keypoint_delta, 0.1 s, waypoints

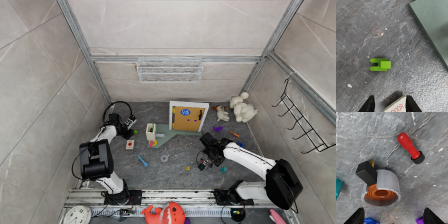R 281 829 331, 17 96 23, -64 -7 76, 72. L -257 818 498, 28 86 44, 83 2 -56, 36. Camera 901, 0 77 64, 100 0 0

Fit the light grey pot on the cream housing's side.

R503505496511494482504507488 L502515519504499499496500503
